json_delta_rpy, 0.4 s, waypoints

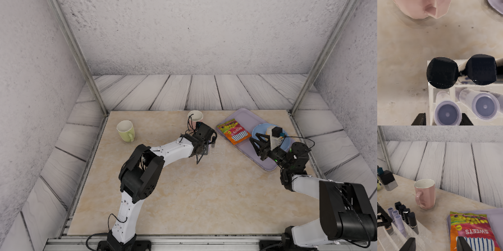R 387 -223 206, 79 60 -6, 60 -80 -6, 38. L 432 16 77, 57 -10 -81, -13 -99 2, 28. Camera -135 61 887, 66 0 -75, 0 -100 0

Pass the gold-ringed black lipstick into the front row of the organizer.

{"right": {"position": {"x": 0.0, "y": 0.0, "z": 0.2}, "rotation": {"roll": 0.0, "pitch": 0.1, "yaw": 0.0}}, "left": {"position": {"x": 0.3, "y": 9.2, "z": 77.9}, "rotation": {"roll": -4.5, "pitch": -5.2, "yaw": 1.5}, "grip": 0.38}}
